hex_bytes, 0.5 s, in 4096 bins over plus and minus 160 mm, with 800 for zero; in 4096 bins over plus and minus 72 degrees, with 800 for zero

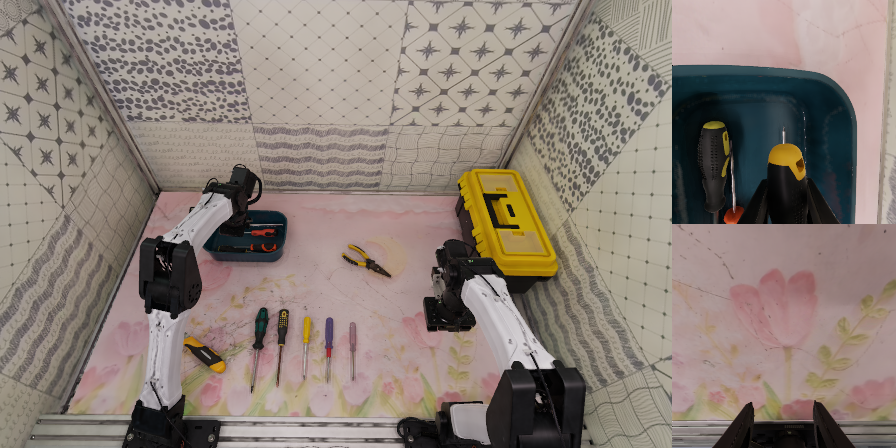R 254 789 328, 0 100 -1, 100 0 0, 44. L -298 823 655, -32 87 37, 4 -37 93, 26. Camera 902, 1 78 63, 100 -1 0

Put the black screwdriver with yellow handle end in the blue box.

80080080080080080083F783718953828802813E4A
